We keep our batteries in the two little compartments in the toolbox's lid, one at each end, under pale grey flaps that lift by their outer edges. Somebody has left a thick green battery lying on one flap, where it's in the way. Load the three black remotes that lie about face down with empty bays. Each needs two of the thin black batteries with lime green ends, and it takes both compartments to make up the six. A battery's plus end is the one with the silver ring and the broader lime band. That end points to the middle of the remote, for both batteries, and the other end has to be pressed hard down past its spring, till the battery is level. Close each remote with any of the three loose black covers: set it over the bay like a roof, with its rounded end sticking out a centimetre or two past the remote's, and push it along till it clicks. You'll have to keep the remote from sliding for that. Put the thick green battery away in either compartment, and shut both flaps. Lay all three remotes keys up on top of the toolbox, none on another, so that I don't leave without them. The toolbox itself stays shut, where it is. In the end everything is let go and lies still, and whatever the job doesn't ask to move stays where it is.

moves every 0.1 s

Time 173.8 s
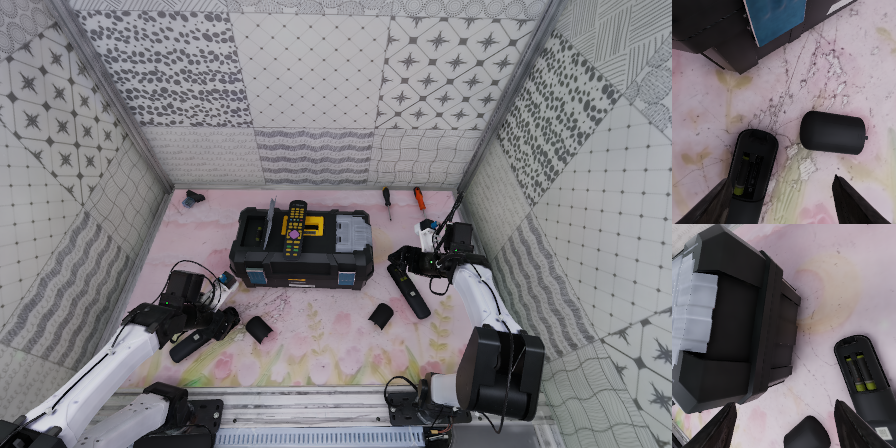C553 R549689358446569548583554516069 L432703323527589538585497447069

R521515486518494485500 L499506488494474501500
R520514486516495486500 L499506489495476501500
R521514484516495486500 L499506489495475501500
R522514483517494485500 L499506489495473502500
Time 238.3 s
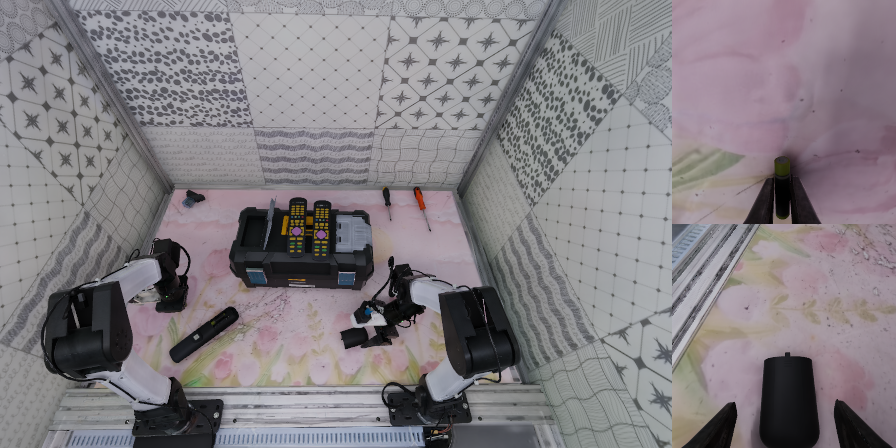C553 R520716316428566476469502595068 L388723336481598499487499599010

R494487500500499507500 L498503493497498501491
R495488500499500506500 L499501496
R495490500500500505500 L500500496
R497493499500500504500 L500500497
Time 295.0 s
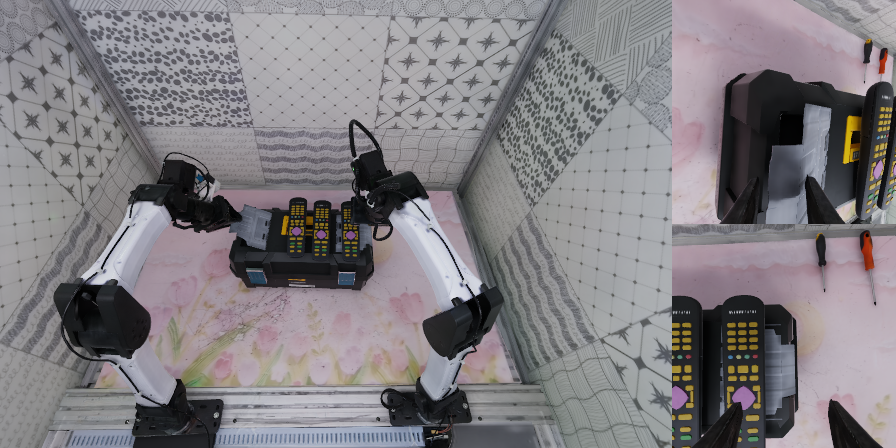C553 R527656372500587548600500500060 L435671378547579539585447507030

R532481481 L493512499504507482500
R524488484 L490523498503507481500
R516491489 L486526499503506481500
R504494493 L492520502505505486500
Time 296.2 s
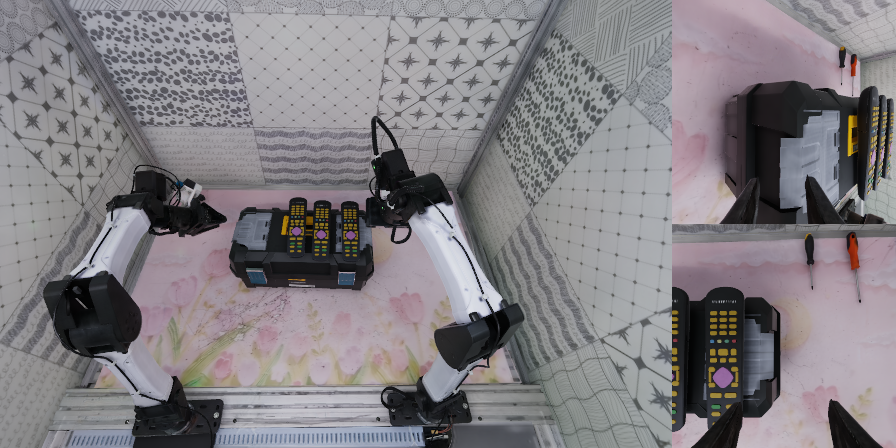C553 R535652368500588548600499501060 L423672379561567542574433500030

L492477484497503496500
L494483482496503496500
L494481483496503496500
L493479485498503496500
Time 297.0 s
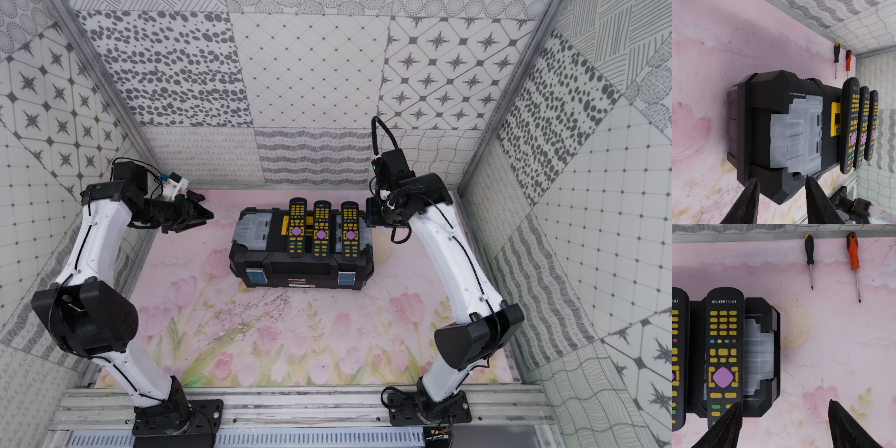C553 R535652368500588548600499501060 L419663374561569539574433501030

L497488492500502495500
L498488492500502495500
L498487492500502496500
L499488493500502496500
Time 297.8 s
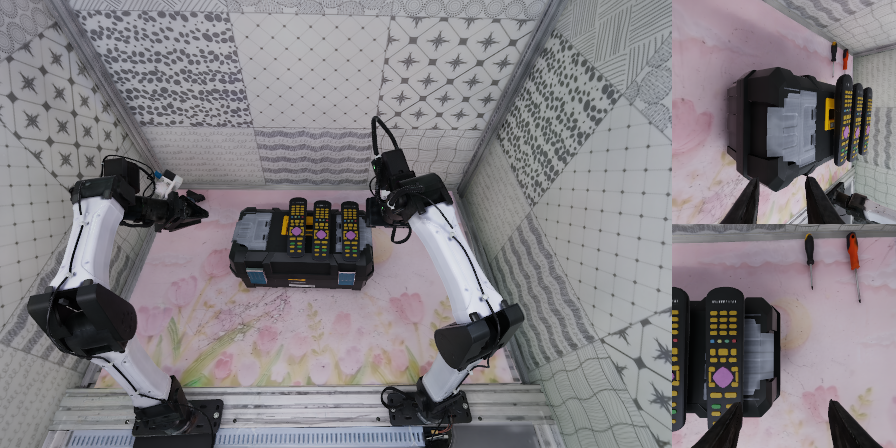C553 R535652368500588548600499501060 L418659372562569538574433501030

L501498498500501496500
L501499498500501496500
L501499499500501497500
hold
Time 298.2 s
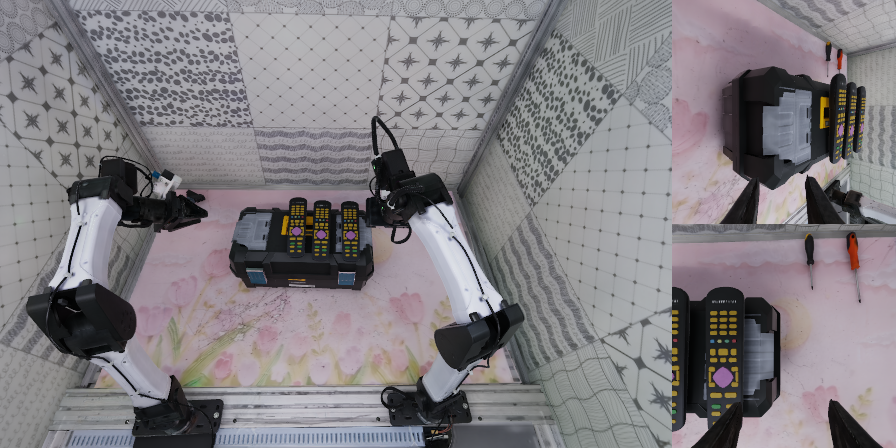C553 R535652368500588548600499501060 L418658371564566538572430500030

hold
hold
hold
hold
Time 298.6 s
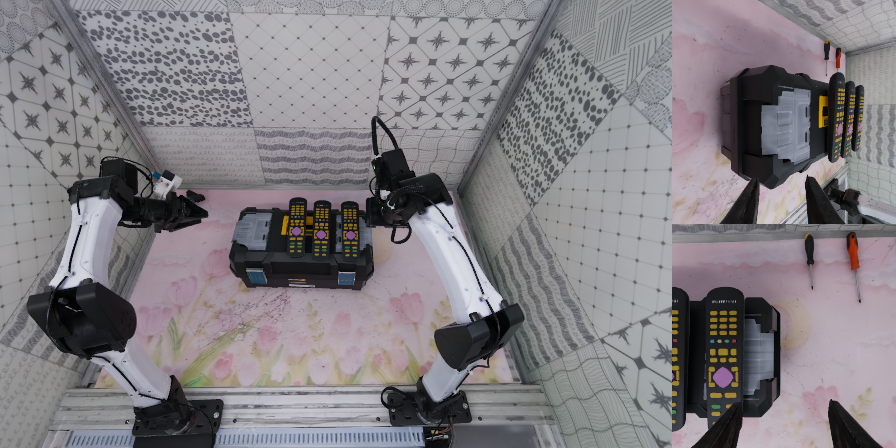C553 R535652368500588548600499501060 L418659371565566538571430500030

hold
hold
hold
hold
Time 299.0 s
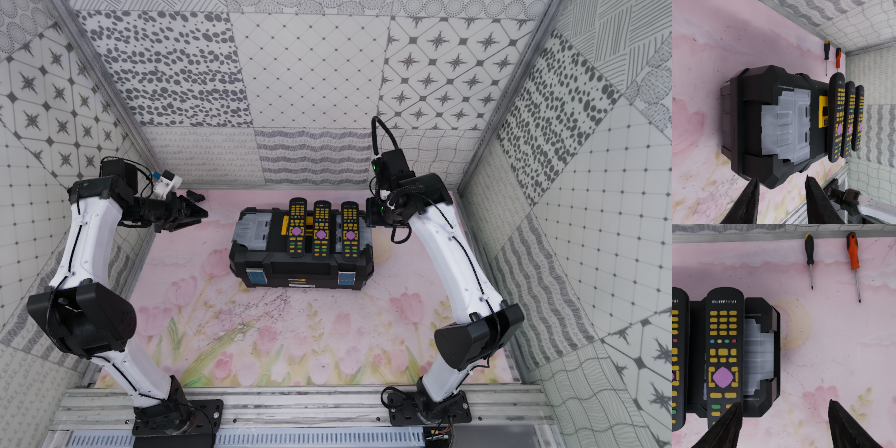C553 R535652368500588548600499501060 L418659371565566538571430500030

hold
hold
hold
hold
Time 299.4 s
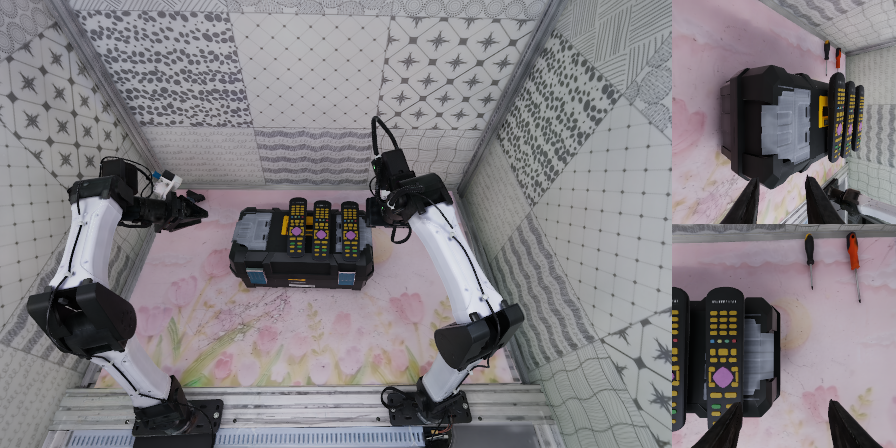C553 R535652368500588548600499501060 L418659371565566538571430500030

hold
hold
hold
hold
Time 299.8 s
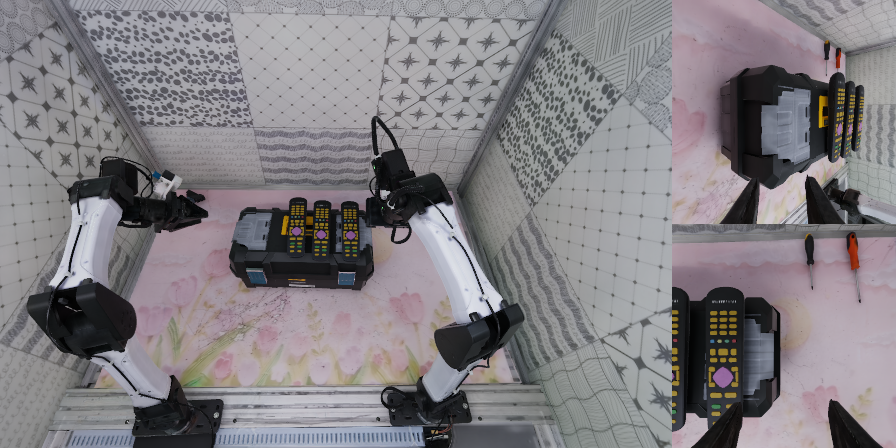C553 R535652368500588548600499501060 L418659371565566538571430500030

done
